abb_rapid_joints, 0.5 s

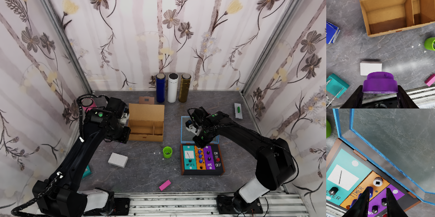R joints 30 94 71 -62 -1 -10, 266 -147 105, 6 5 -100, 64 -77 0, 27. L joints -14 76 78 -78 1 -1, 251 239 211, 24 -6 -97, -26 -97 0, 51. Camera -116 62 882, 62 -2 -78, -1 -100 1
T_ROB_R: MoveAbsJ [29.6,94.0,71.4,-62.1,-0.8,-10.3], vmax, fine, tool0;
T_ROB_R: g_MoveTo 26.9;
T_ROB_L: MoveAbsJ [-14.3,75.7,77.7,-77.8,1.2,-0.7], vmax, fine, tool0;
T_ROB_L: g_MoveTo 50.5;

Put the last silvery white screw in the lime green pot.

T_ROB_R: MoveAbsJ [30.1,95.0,69.9,-60.0,-0.8,-9.8], vmax, fine, tool0;
T_ROB_R: g_MoveTo 27.5;
T_ROB_L: g_MoveTo 39.5;
